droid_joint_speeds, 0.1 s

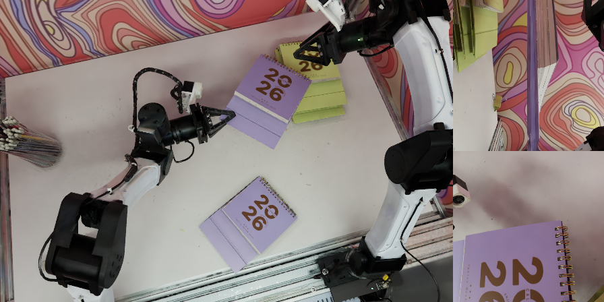R joints -11 127 131 -76 -50 -35, 492 -266 229, 34 72 -61, 62 -66 -43, 40. L joints -28 130 77 47 59 -85, 414 -75 143, 6 -100 -4, 1 -4 100, 5. Camera 142 4 790, 28 -7 -96, -25 -97 0

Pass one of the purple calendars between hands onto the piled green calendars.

[0.02, -0.54, -0.71, 0.12, 0.05, 0.03, 0.54, -0.27, 0.14, 0.25, 0.02, -0.70, -0.15, 1.00]
